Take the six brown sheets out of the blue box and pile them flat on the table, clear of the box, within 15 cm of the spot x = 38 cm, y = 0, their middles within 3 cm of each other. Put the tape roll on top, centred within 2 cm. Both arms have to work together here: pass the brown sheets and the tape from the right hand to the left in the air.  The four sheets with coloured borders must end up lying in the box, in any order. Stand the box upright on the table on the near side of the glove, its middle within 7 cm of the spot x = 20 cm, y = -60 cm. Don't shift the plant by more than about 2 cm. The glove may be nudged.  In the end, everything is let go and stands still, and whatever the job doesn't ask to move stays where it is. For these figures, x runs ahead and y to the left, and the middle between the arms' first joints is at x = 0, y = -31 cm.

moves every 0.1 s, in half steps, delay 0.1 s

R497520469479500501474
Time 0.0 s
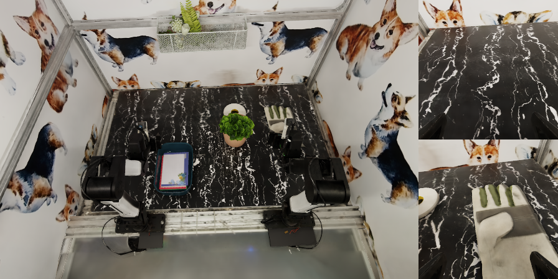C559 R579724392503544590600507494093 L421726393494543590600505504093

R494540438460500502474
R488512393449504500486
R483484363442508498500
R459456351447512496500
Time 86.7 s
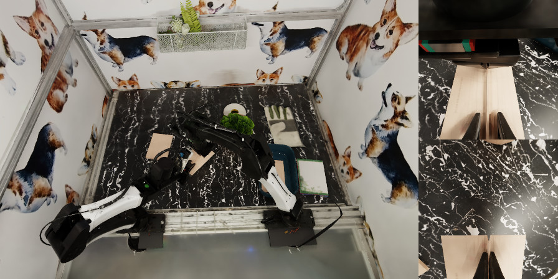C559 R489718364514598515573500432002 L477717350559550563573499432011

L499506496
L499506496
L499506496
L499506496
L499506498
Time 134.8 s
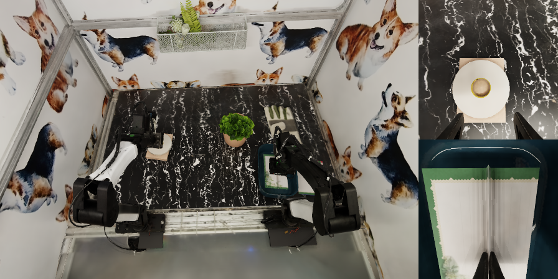C559 R570736346501599515600500491002 L436714380508583555599500486055

R499524513507502497499
R498504518509502496499
R499500515507502497499
R500498513507502497499
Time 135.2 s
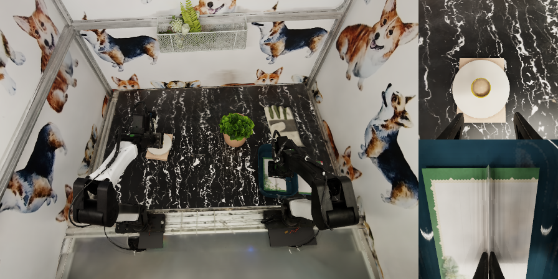C559 R570741346501599516600501491002 L436714380508583555599500486055

R502498510506502498499
R502498510506502498499
R502498510506502498499
R501498508505502496499
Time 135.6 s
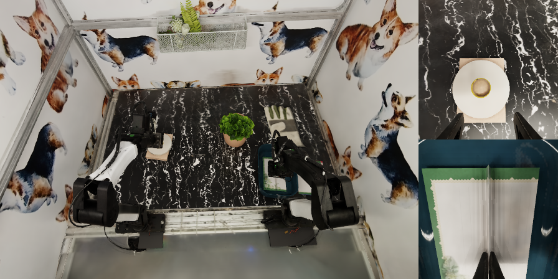C559 R570741347501599517600501490002 L436714380508583555599500486055

R500498506
hold
hold
R500500500500500500540
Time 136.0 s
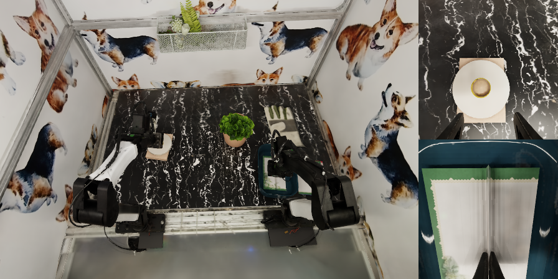C559 R570741347503598518599499490002 L436714380508583555599500486055

R500500500500500500540
R500500500500500500540
R500500500500500500518
R501486480491500499511
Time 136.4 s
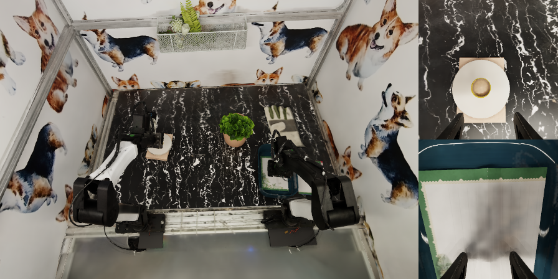C559 R570741348503598518599499489052 L436714380508583555599500486055

R505474462482500498500
R504430466485498499500
R502392478490496502500
R521384505504488505500
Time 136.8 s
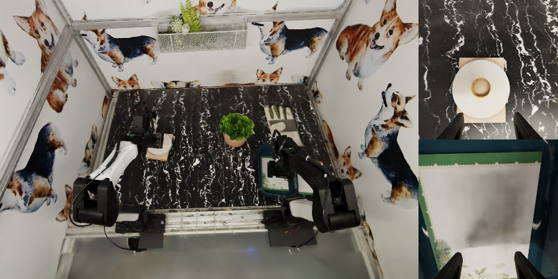C559 R570736345504599514599498489058 L436714380508583555599500486055

R540398517509480507500
R595440507505480502500
R629468503504476500500
R654484496502480499500
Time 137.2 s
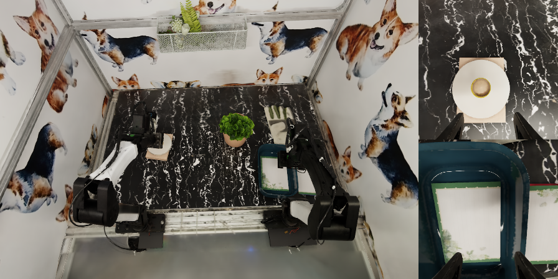C559 R581722349503598520599499489058 L436714380508583555599500486055

R659490496502478499500
R625490498501482502500
R597492496501486502500
R550490503503486503500
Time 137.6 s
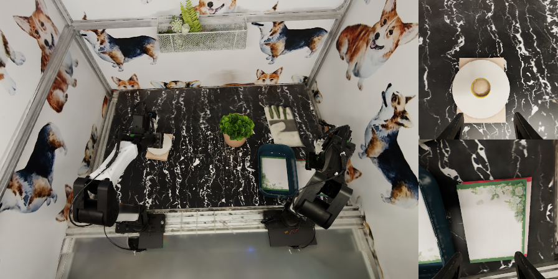C559 R607722345504599516599499484058 L436714380508583555599500486055

R522488507505488502500
R504488509506490504500
R500488511506492504500
R499488509506494504500
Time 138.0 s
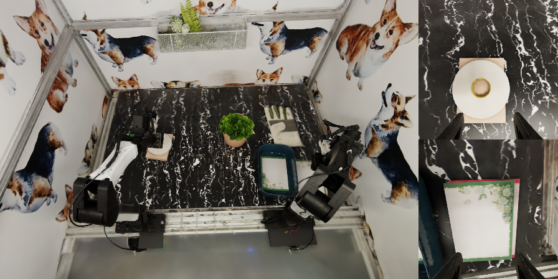C559 R611722345503599516599498488058 L436714380508583555599500486055

R499490509506496504500
R498494505503498503500
R497496503
hold
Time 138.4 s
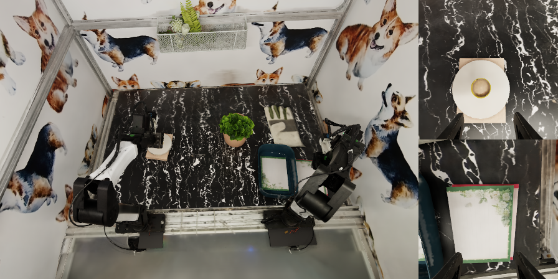C559 R612721346503598518599499490058 L436714380508583555599500486055

hold
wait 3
R507512508505498496500
R515522516511496489500
R510560509511496489500
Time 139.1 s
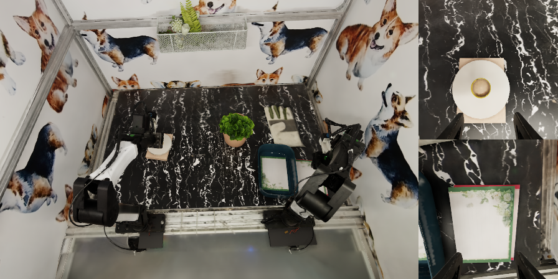C559 R612721346502598519600500490058 L436714380508583555599500486055

R503594501510498492500
R498602494507498495500
R500594500505498496500
R500568500501500497500
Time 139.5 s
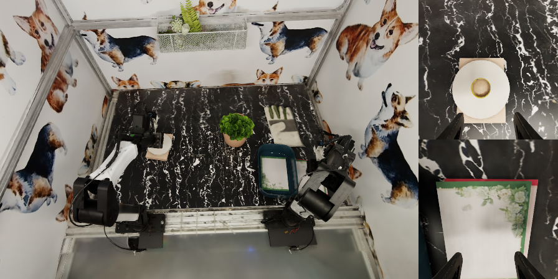C559 R610735344502598519600500491058 L436714380508583555599500486055

R495550493498500501500
R487536483495500504500
R481536473489500506500
R480530475491500505500
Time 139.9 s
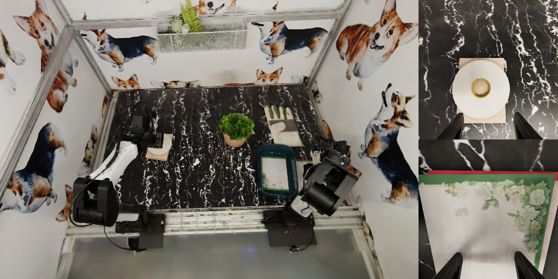C559 R609742343500598518600501492058 L436714380508583555599500486055

R483524478493500505500
R483524478493500505495
R483524478493500505495
R483522478491500505489
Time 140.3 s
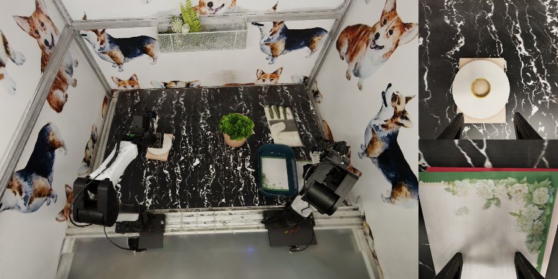C559 R609742343500598518600501492056 L436714380508583555599500486055

R483524477491500505492
R483524477491500505480
R483524477491500505484
R483524477491500505461
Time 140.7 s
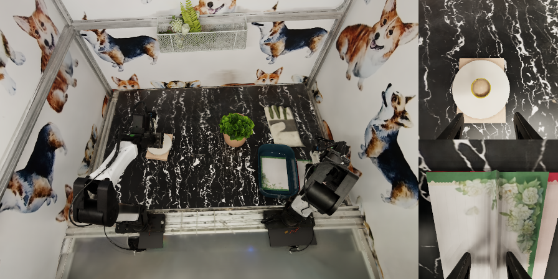C559 R609742343500598519600501492036 L436714380508583555599500486055

R484524474489500504469
R488510479493500503488
R493496486494500502500
R482482475489500506500
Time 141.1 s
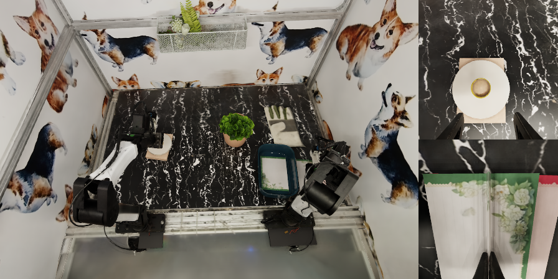C559 R609742344500598519600501492002 L436714380508583555599500486055

R474466465485500510500
R468422465486504507499
R468384471487506505499
R446374488494516496499
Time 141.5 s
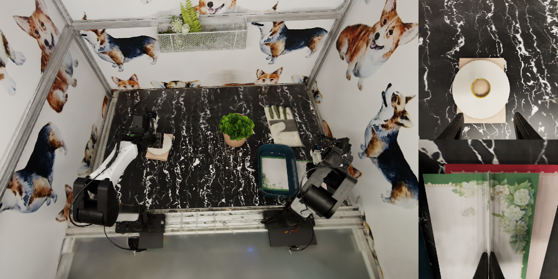C559 R607735342497599516600504491002 L436714380508583555599500486055

R418384499495524493499
R365432506496524495499
R342464512499526496499
R348492516503520497499
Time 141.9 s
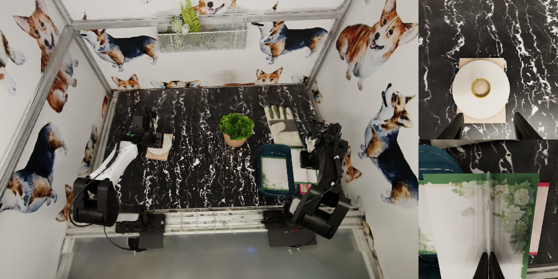C559 R592717347501598520600500493002 L436714380508583555599500486055

R373504520506518498499
R427530527512520498499
R462554536517518500499
R490590531515516499499
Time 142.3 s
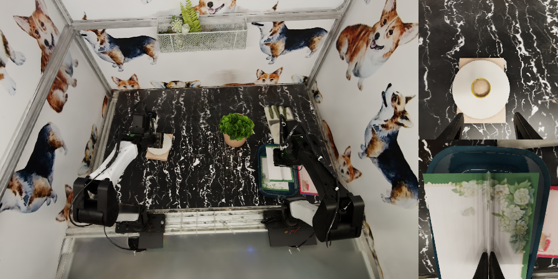C559 R569718349499598520600502496002 L436714380508583555599500486055

R501612525512512498499
R503606514507508495499
R505590502504504494499
R506552504505504496499
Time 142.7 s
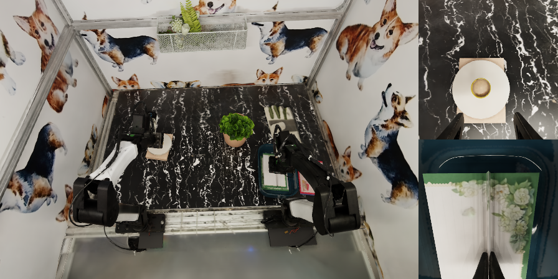C559 R569735348500599517600502491002 L436714380508583555599500486055

R507530502504504494499
R506512504505504496499
R507510502504504494499
R507510497502502495499
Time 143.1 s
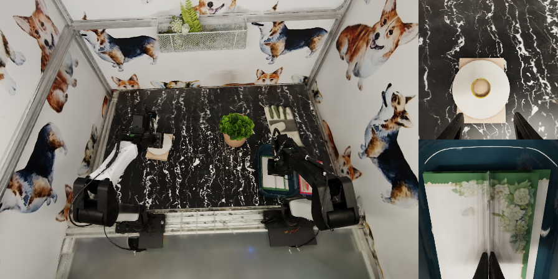C559 R569739348500598517600502491002 L436714380508583555599500486055

R507510495502502495499
R507510495502502495499
R507508497502502495499
R506504498
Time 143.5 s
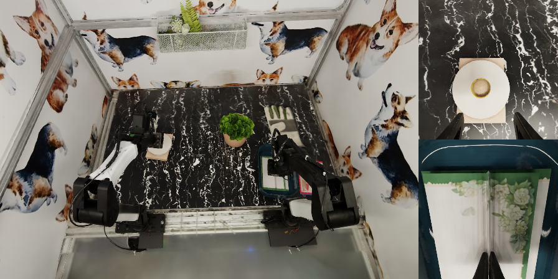C559 R569740347500598517600501491002 L436714380508583555599500486055

R505500502
hold
R503498501502502499540
R500498500500500500540
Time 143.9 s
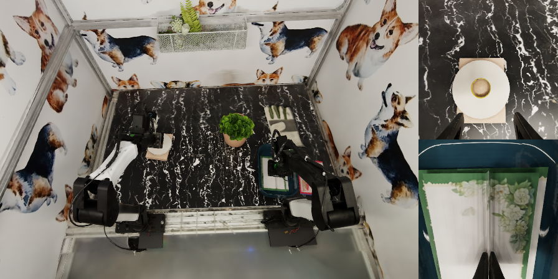C559 R570741347502598518599500490009 L436714380508583555599500486055

R500500500500500500540
R499500498500500500518
R501486480491500499511
R505474462482500498500
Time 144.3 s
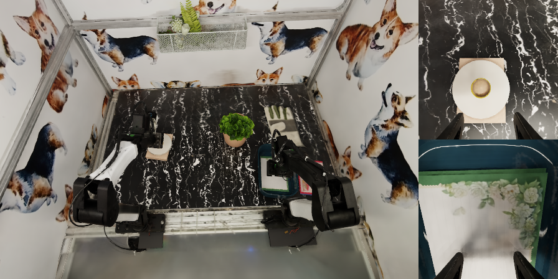C559 R570740348503598519599499490057 L436714380508583555599500486055

R504434466482498498500
R502396478487496500500
R522390502501488504500
R545404513508480505500
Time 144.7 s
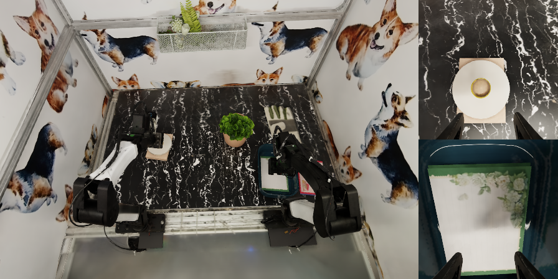C559 R570730346503599517600499490058 L436714380508583555599500486055

R599448503503478503500
R633474501502474499500
R652488496500478500500
R651492497500476500500
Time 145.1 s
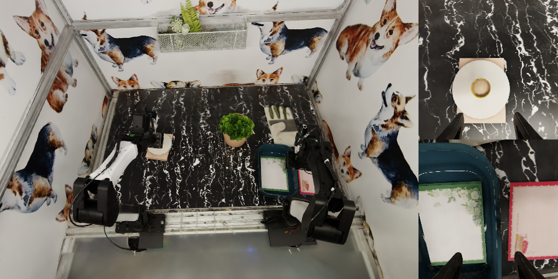C559 R589721347504598520599499487058 L436714380508583555599500486055

R614492498501480502500
R582494497500486504500
R537492503501486504500
R512492508504488505500
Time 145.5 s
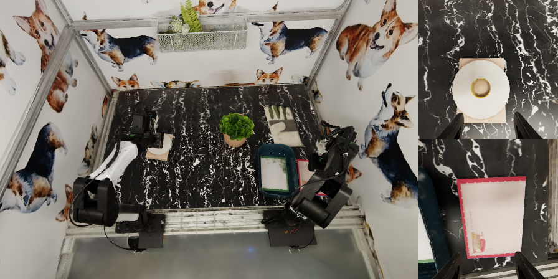C559 R608721344504599517599498486058 L436714380508583555599500486055

R499494509504490505500
R496494508504492505500
R498494507504494505500
R498494507504496505500
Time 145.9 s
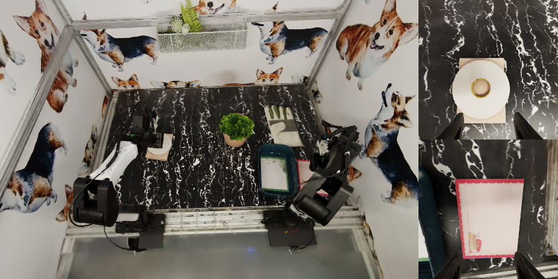C559 R609721344503599517599498490058 L436714380508583555599500486055

R498494507504496505500
R498496505
hold
hold
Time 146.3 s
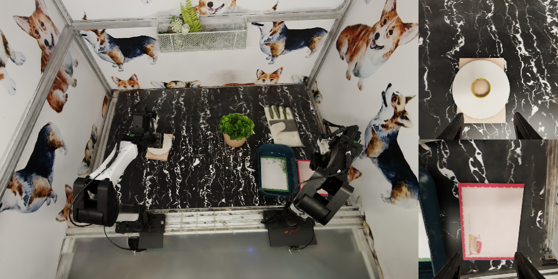C559 R609720345502598519600500492058 L436714380508583555599500486055

hold
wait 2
R514510510504502494500
R525522521509502490500
R530560519511504489500
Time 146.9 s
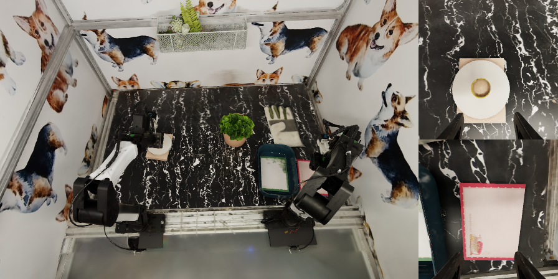C559 R610721346502598520600500492058 L436714380508583555599500486055

R528596511509504490500
R515610501502504495500
R510602503502502495500
R504572499501500497500
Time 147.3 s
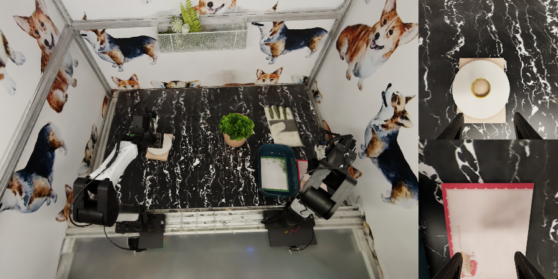C559 R611735345502598520600500490058 L436714380508583555599500486055

R496552491497500499500
R489538483493500503500
R481536473489500506500
R482532475489500506500
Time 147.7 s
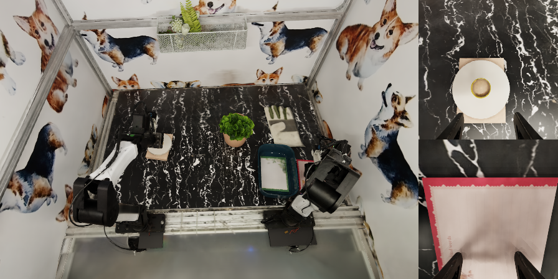C559 R610742344500598518600502490058 L436714380508583555599500486055

R485524476491500504500
R485524476491500504495
R485524476491500504495
R485524476491500504489
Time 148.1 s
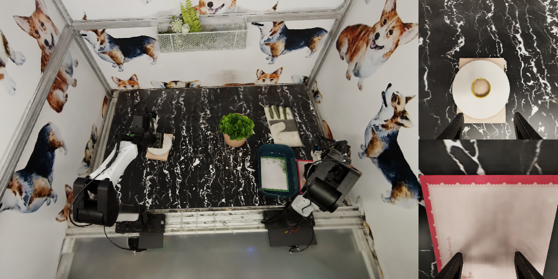C559 R610743344500598518600502490056 L436714380508583555599500486055

R485524476491502504492
R485524476491500504480
R484524474491500505484
R482524475489502506461
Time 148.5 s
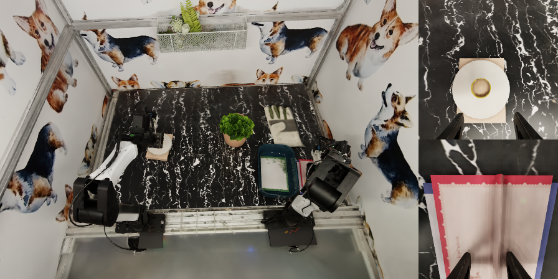C559 R611743345501598519600501490036 L436714380508583555599500486055

R481524473489502506469
R486510480491500504488
R490498485494500502500
R480482475489500506500
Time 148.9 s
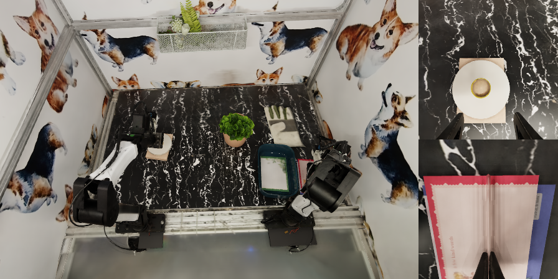C559 R611743345501598520600501490002 L436714380508583555599500486055

R471466464485502510500
R465420464485504510499
R469378473488506507499
R453362494496514495499
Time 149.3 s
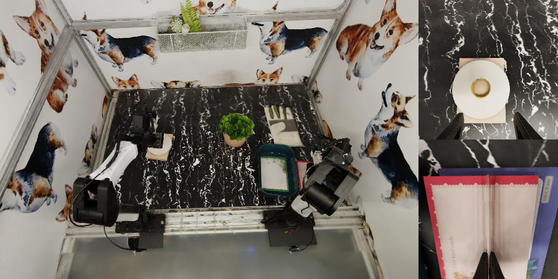C559 R608737342496599514599505490002 L436714380508583555599500486055

R426370502496520491499
R371418508499520492499
R345450515504524492499
R345480520507518495499
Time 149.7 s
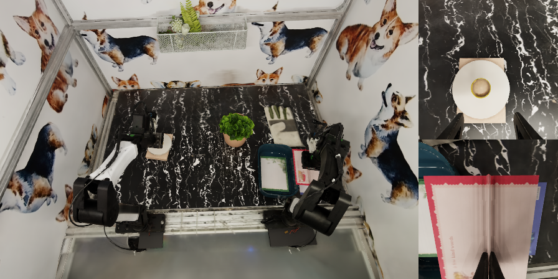C559 R594718346502598518600500491002 L436714380508583555599500486055

R363494521507516497499
R412522527511518500499
R447542535517516500499
R481576535518516502499
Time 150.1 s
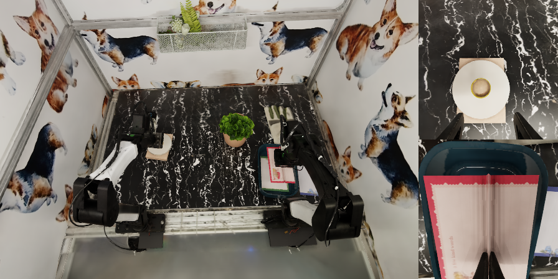C559 R570718348500598518600501496002 L436714380508583555599500486055

R496596534519512499499
R500596522512508498499
R500584513507504497499
R501548515507504497499
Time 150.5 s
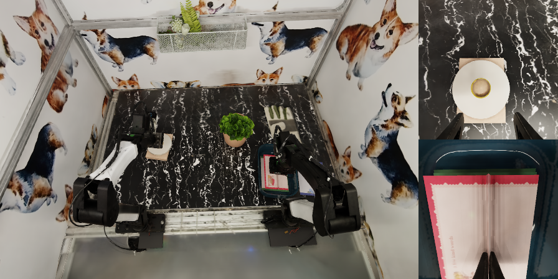C559 R569735347501599516600501491002 L436714380508583555599500486055

R502524510507502497499
R501504515509502496499
R502500512509502496499
R502498510507502497499
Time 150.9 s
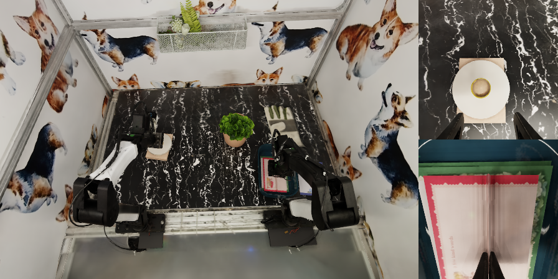C559 R569740346501599515600501491002 L436714380508583555599500486055

R503498507507502495499
R503498507507502495499
R503498507507502495499
R503498507506502498499
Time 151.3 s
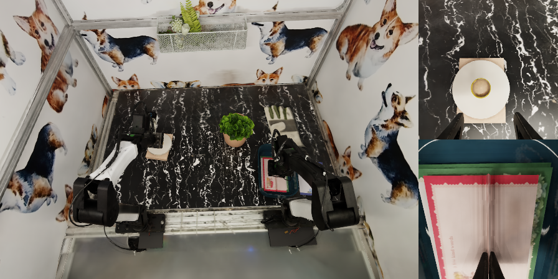C559 R569740347501599516600500491002 L436714380508583555599500486055

R503496507
R502496506
hold
hold
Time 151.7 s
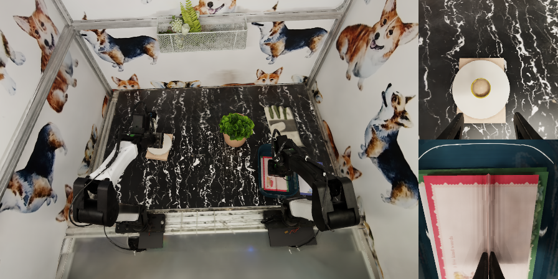C559 R570740347502598518600500490002 L436714380508583555599500486055

hold
R500502500500500500540
R500502500500500500540
R500502500500500500540
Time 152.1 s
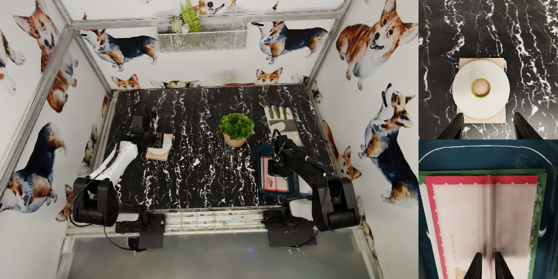C559 R570740348502598518600500490028 L436714380508583555599500486055

R499500498500500500518
R504486482491500499511
R506474464484500497500
R504434466484498497500
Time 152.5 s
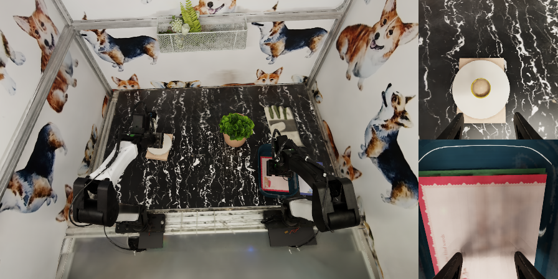C559 R570739347502598517600499490058 L436714380508583555599500486055

R502398478487496500500
R526392505501488502500
R549408516508480505500
R603450506505480502500
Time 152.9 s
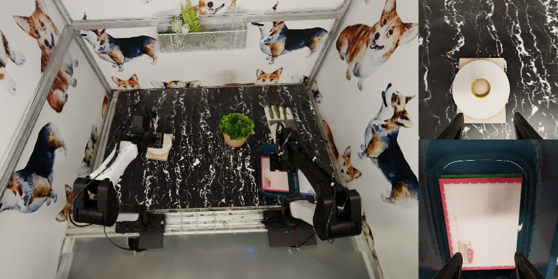C559 R572725348502598519600499490058 L436714380508583555599500486055

R636474503504476500500
R651488499502478499500
R651490503502476499500
R615492504501480502500
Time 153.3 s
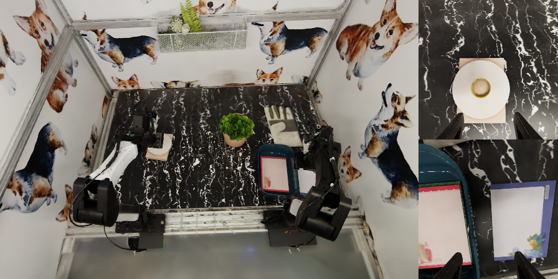C559 R597721346504598519599499484058 L436714380508583555599500486055

R586492502501486502500
R541492506501486504500
R514492510503486503500
R499492513504488505500
